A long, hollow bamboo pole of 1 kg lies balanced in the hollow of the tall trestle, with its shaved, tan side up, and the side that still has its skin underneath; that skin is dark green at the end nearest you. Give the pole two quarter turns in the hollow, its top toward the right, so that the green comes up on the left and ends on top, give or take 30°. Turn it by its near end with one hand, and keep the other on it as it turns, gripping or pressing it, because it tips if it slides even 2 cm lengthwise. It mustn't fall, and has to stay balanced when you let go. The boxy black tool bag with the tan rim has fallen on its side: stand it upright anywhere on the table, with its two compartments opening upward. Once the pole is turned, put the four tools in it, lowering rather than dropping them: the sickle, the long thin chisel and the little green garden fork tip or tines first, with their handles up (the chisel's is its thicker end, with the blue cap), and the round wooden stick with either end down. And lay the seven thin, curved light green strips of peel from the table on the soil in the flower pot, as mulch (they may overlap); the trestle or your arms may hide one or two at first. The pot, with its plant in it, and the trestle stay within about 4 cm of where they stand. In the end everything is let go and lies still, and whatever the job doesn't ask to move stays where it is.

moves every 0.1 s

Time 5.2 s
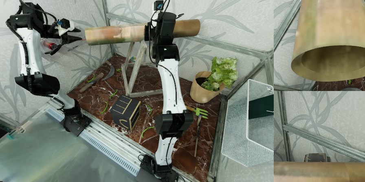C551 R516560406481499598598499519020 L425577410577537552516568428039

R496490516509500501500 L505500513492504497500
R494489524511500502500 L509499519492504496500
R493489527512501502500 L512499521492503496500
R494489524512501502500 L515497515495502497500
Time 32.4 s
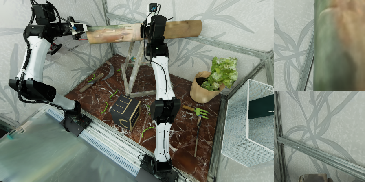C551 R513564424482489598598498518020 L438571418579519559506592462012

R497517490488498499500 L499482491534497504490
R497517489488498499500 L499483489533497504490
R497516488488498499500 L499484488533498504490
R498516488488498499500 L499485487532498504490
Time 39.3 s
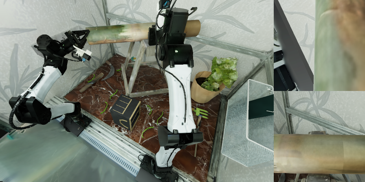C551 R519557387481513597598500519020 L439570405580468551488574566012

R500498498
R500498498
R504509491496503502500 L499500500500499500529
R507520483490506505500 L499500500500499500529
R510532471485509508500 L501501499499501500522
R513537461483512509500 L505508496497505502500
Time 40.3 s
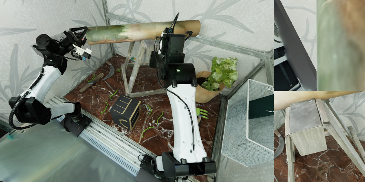C551 R524584368493543590599515501020 L438568406578466552486572568040

R513575474480513506500 L503507498497503501500
R512575479481513506500 L502506500497502500500
R512577482481514506500 L501505501
R512577483482516507500 L500503502
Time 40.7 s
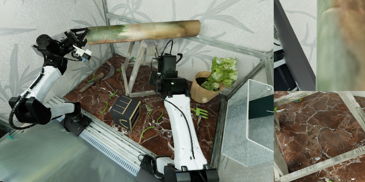C551 R527611360499564577597519485020 L439569405580467551488574566040

R513575483481519507500 L500502501
R513573483482521507500
R515571482482524506500
R516573479480526504500
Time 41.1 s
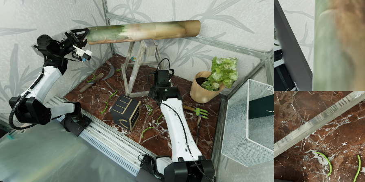C551 R530636353507580559590520462020 L439570405580468551488574566040

R517573478480527502500
R517574475480528500500
R517568475482525499500
R517560479485522497500
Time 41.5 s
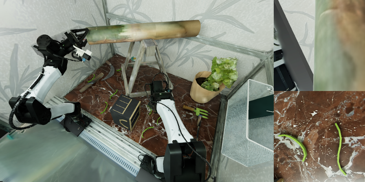C551 R533657345516591538579511440020 L439570405580468551488574566040

R515547486489515496500
R514540490491509496500
R512524495495505496500
R509512498498503497500
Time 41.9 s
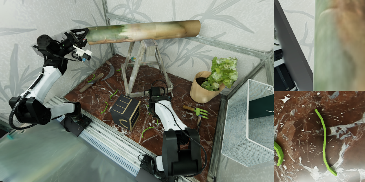C551 R535671341520594526573503432020 L439570405580468551488574566040

R508504500499502497500
R508503499499502497500
R508504497498502496500
R508504497498502496500
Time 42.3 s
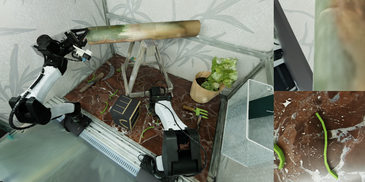C551 R536671342521594527572503431020 L439570405579468552488574566040

R506504496498501497500
R505503497498501498500
R503502498
hold
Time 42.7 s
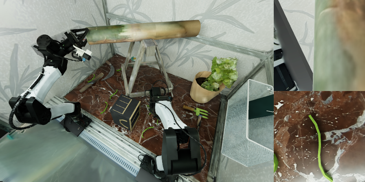C551 R537672341524594525571501430020 L439570405579468552488574566040

hold
hold
hold
R500507506502500500510 L493506501493497500500
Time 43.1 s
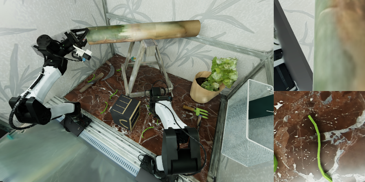C551 R537672341524594525571501430022 L439570405579468552488575565040

R501515513504500500510 L486513503485493500500
R504525516504500500506 L481514501480490500500
R506530519504500500500 L478514501477488499500
R507529518504499500500 L479510499477488497500
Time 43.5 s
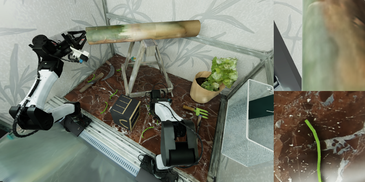C551 R539680343525594524570500429029 L434573405575475562483583553040

R506527517504498500500 L479509498477487496500
R505523514504498501500 L483502494482489496500
R504520512503498501500 L485493489487490496500
R502515508501498501500 L491494493491494497500
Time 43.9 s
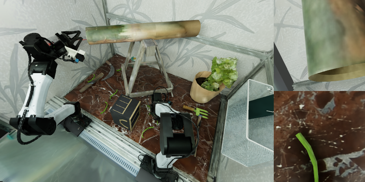C551 R542689345526594524569499428029 L428572400565483574480590538040

R500513504 L494498497494496497500
R498508503 L497500500496498498500
R498504502 L498499500
R498501504 L500497499
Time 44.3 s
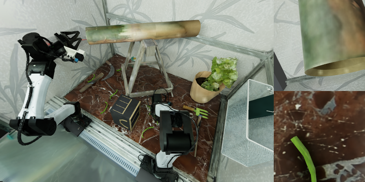C551 R542692345526594524569499428029 L427572401562486577480592533040

R498500504 L500495498
R497501503 L501495497
R497501502 L501494497
R497501502 L501495497
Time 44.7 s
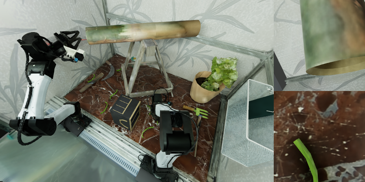C551 R542692346526593525570500429029 L427572400562486577481592533040

R497501501 L500497499
R498501500
hold
hold
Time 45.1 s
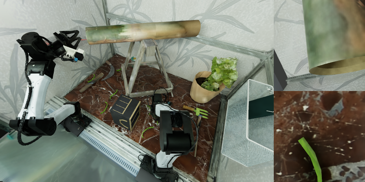C551 R541692346524594526571501429029 L427571400562485577481592533040

hold
hold
R500500500499500500476
R500500500499500500476
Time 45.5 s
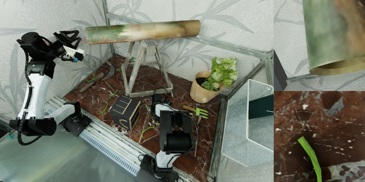C551 R541692346524594525571501430017 L427571400562486577481592533040

R500500500499500500488
hold
hold
hold
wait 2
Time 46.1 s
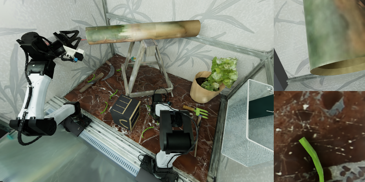C551 R541692346524594525571501430003 L427571400563485577481592533040

hold
hold
R502489497497499499500 L494508501493495497490
R503478494495498499500 L487516502486489493490
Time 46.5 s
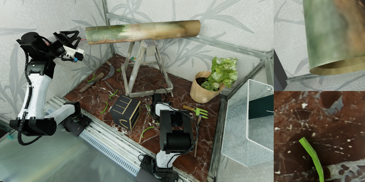C551 R541692345524594524571500430003 L427571400562485577481592533036

R511462503495491495500 L479524502483482487495
R519448512498486492500 L473529501483478483500
R536440528501478486500 L471540506484476477500
R549439538502472481500 L469553515483474472500
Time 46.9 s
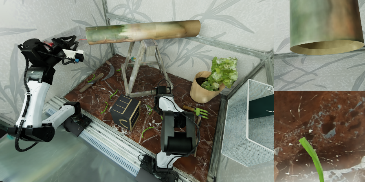C551 R548678351526593524579493440003 L421580400545489589493598516030

R558442541501472478500 L476562522483477470500
R560446540499472477500 L479558525487478469500
R557448537497474478500 L487553527489482469500
R553447534497476479500 L495549528491485469500
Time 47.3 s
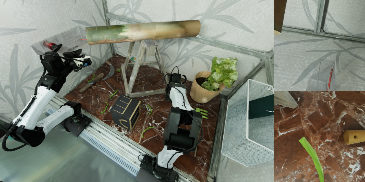C551 R567661366536587534589479460003 L419603407529498596518598497030

R552444536499475480500 L506546529491490470500
R552442538501474480500 L514547531490493472500
R557450540502474480500 L520549532488496474500
R558457542502473481500 L525549531487499475500
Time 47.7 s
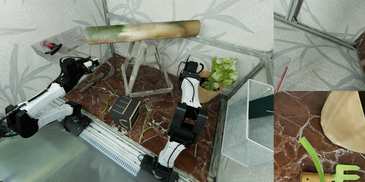C551 R586645377544579544590462478003 L426623418525509596540589481030

R555468539502475483500 L529548529485501476500
R551474537503478484500 L533547529483502478500
R543479533504481486500 L535547529481504480500
R539481531504483487500 L537548530479505482500
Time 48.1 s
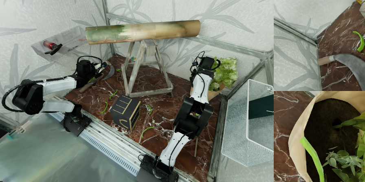C551 R604641386545574550587451495003 L435647428527532591553574458030

R539485531504485489500 L537539533479505483500
R540489532503487491500 L539534537478506484500
R534502530501491495500 L536534539476505486500
R525515526498495500500 L531539540474505488500
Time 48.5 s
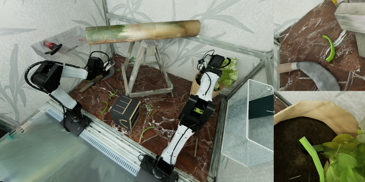C551 R617640393546570555583444502003 L444659440535547581559556442030

R512523518497497503500 L526544539470505490500
R505523513497498505500 L522547537468504491500
R499521508497498505500 L516545535466503491500
R499517509498498504500 L512544532465503492500
